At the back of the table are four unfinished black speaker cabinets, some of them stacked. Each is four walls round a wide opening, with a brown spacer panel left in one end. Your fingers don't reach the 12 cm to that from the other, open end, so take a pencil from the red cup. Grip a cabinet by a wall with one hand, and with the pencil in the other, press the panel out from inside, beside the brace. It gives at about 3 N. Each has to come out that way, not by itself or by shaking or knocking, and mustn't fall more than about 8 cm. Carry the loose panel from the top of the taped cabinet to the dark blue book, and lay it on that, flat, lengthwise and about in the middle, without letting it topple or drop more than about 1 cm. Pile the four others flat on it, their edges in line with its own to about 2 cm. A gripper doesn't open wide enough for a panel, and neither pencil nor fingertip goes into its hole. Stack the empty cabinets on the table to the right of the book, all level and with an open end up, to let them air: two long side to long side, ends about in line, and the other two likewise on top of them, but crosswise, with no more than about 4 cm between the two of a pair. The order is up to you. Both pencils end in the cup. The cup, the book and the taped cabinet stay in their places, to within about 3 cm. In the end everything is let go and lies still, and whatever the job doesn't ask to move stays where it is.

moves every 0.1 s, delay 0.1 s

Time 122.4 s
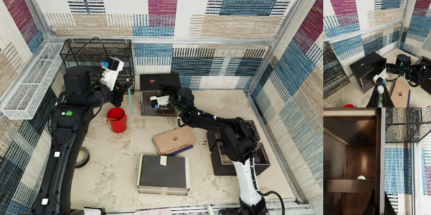C550 R504672426440503580498400502009 L477614371563523575576501435004

R500500499500500500492
R500500499500500500492
R502496498
R503492496499500499492
R506481491497499499492
R509470486496499499492
R513456479493498498492
R517442474491498498492
R518439470490497498492
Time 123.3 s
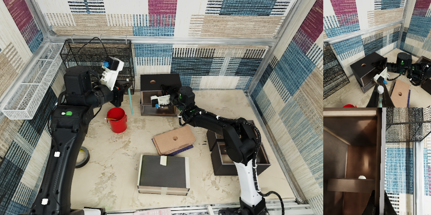C550 R507670422441514580495401514010 L477614371563523575576501435004

R517437468489496498492
R514443467487494498492
R511447466485493499492
R509453464484491499492
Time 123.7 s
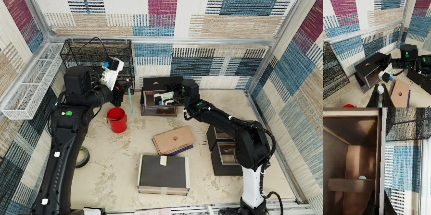C550 R510666417442531576490405531010 L477614371563523575576501435004

R508457461482490499492
R506462457481489499492
R505466454479489499492
R503471452477488499492
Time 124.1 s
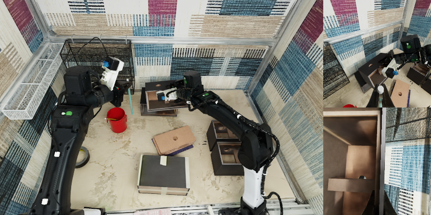C550 R513662412443548567485414549010 L477614371563523575576501435004

R502475451476488499492
R500477454477488501492
R497458465485490508492
R490425484502493516492
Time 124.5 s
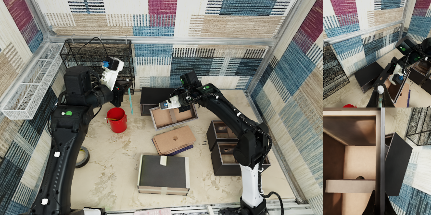C550 R518682395454583531467451581009 L477614371563523575576501435004

R485404497514495522492
R485407499516496523492
R485415501516496522492
R486417502516497521492
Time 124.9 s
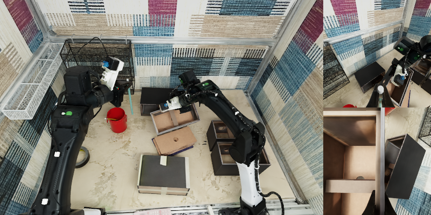C550 R518679394453583529466453582009 L477614371563523575576501435004

R486416503517496522492
R485418503517496521492
R486424502516496519492
R491439490508496515492
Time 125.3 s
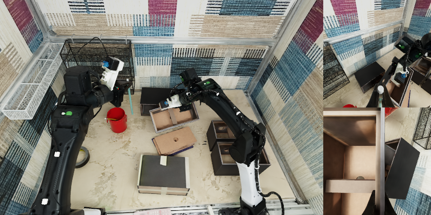C550 R516673394447579530469449580009 L477614371563523575576501435004

R497456479499495511492
R503478469489494507492
R507499461482493502492
R507507467483495500492
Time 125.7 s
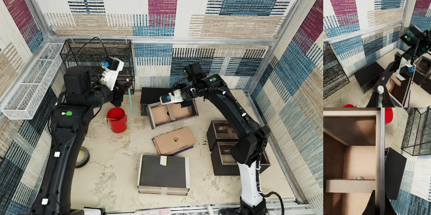C550 R516664388441577524469451582009 L477614371563523575576501435004

R507514467482495499492
R505515471483495499492
R502515473483495500492
R501513477485495500492
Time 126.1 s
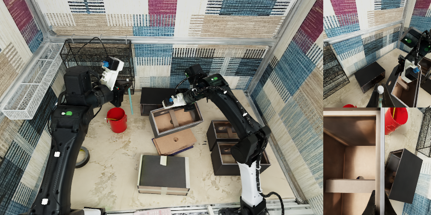C550 R518667383443581515467461586009 L477614371563523575576501435004

R499516478484495500492
R498520479484495499492
R498527480482495499492
R498533481481495497492
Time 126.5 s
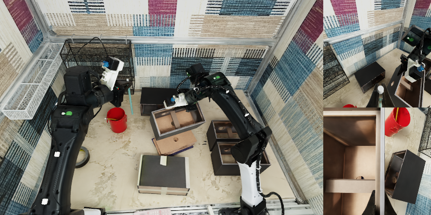C550 R519664381442581512467463587009 L477614371563523575576501435004

R498536481480495497492
R498536481480495497492
R498534480480495497492
R498531480481495497492
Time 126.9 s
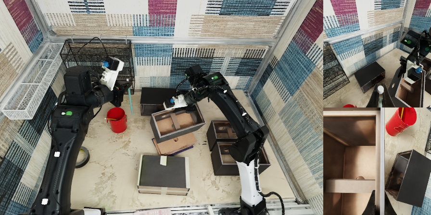C550 R519668380444583508465468588009 L477614371563523575576501435004

R498527480482495498492
R498526480483496499492
R499525479483496499492
R499525479483496499492
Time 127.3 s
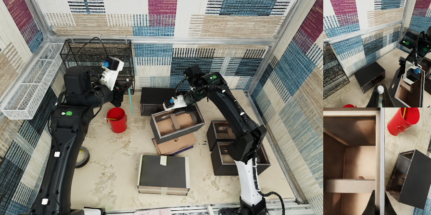C550 R519669380444583507464469588009 L477614371563523575576501435004

R499525479483496499492
R499525480483496498492
R500524482485497498492
R502518486488498498492
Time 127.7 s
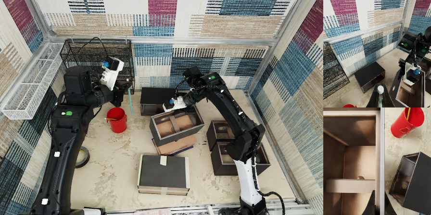C550 R518673378444583498462477590009 L477614371563523575576501435004

R503507489493499498492
R502498492497500500492
R501495494
R501495496
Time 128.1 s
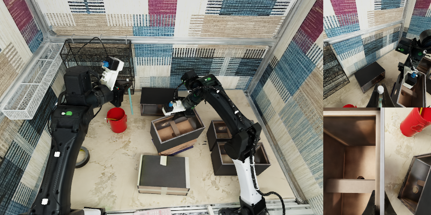C550 R519676376446584493461483590009 L477614371563523575576501435004

R501494497
R501493498
R501493498
R501495498 L505500498
R501497499500501500492 L510501496
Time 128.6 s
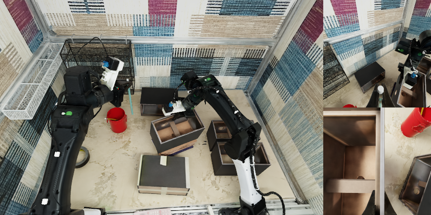C550 R519677376446584492461483590009 L478614371563523574576501435004

R501501500499501500492 L522502491502498501497
R501504501498501500492 L530502488503496501497
R500504501 L521496489505495501497
R499508501 L518490490507492500497
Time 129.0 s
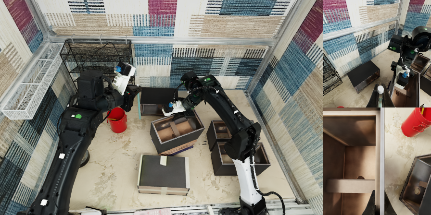C550 R519677376446583492461484590009 L490618366566525570573502431004

R499513502497502499492 L519489492507490500497
R499516503497502499492 L527493490507490500497
R499515504497502499492 L531494489507491500497
R499514505497502499492 L526494492507488499497
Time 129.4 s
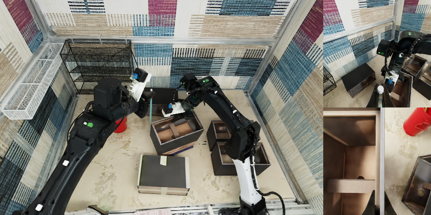C550 R519680376446584490461486591009 L503619361564524573574506433004

R499515505497502499492 L524492493507488499497
R499515504497502499492 L524493493507487499497
R499515502496502498492 L525496495507487499497
R499512501496501498492 L522500499506488499497
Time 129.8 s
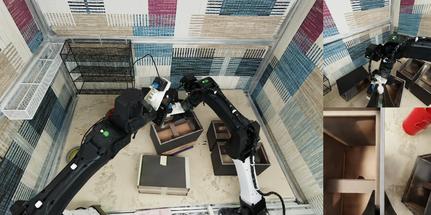C550 R518681377446583490462486591009 L514618355562520576576510436004

R499510501497501498492 L515516508503488500497
R499510501497501498492 L509528514501489500497
R499510501497501498492 L504527513500491500497
R500510502497501498492 L502528514500493499497
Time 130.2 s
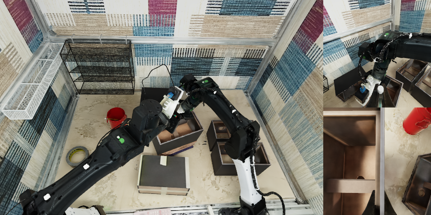C550 R518682377446584490462486591009 L520628356556523579579513440004

R500509502497501499492 L501527514501495498497
R500505502 L500531514500496499497
L500534514500496499497
R500496499 L501533515500496498497
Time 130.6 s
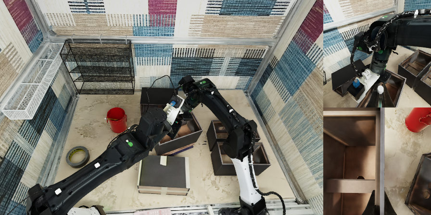C550 R518685377447584488462489592009 L521640358555526580580513441004

R500496499 L500534516500496498497
R500497498 L500534517500497498497
R500498499 L501533516500497498497
R501498499 L501524514500497498497
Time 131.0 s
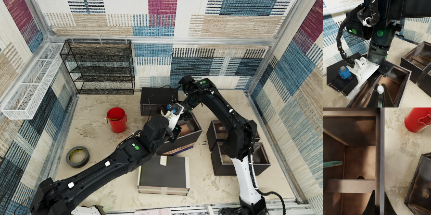C550 R518684378447584489462489592009 L521655362552530580581513442004

R501498499 L502521513
R500498499 L501519512501498498497
R500498499 L499516511
R500498499 L499512509
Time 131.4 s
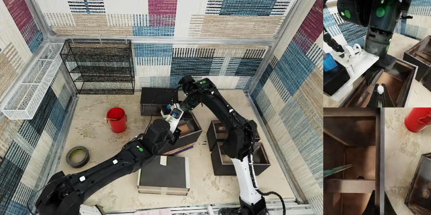C550 R518684377447584489463489592009 L522664364551532580581513443004

R500497499 L499506507500499498497
R499497499 L498504505500499499497
R499497499 L497506504499499500497
R499496499 L497509504498499501497
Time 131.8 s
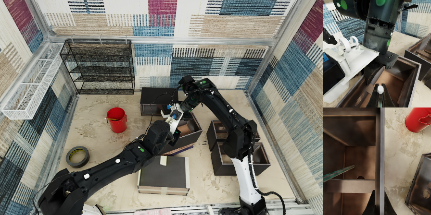C550 R518684377447584488463489592009 L522665364552532580581513443004

R499496500 L497510503
R498496500 L496512503497498501497
R499497500 L496512503497498502497
R499498500 L496513503497499502497
R498498500 L496513503497499502497
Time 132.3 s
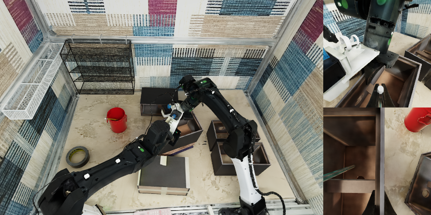C550 R518684378447584489463489592009 L522665365552531580581513443004

R498498500 L496513503497499502497
R498498500 L496513503497498502497
R498499499 L497514502497499502497
R498500498 L497514501496499503497
R498500498 L497514501496499503497
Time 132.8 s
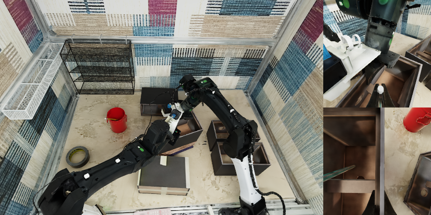C550 R518683378447584490463488592009 L522665365551530580581512443004

R498500498 L497514500496499503497
R498500498 L498513500496499503497
R498500498 L498513499497499503497
R498500498 L497513499497500503497
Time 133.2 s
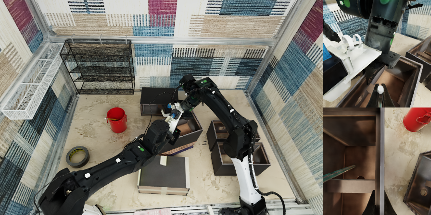C550 R519684378447584490463488592009 L522665366551530580582512443004

R498500498 L497513499497500503497
R498500498 L497512499497500503497
R497499497 L497517498495499505497
R497498497 L496521497494499506497
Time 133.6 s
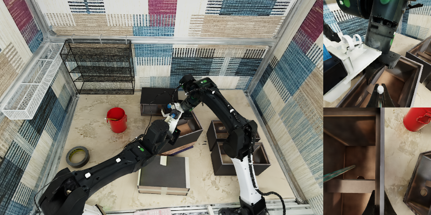C550 R519684378447584490463488592009 L522665366551530580582512443004

R497498497 L496525496493500507497
R498497498 L495529496492500508497
R498496498 L495532495491499509497
R499495499 L494535495490500510497
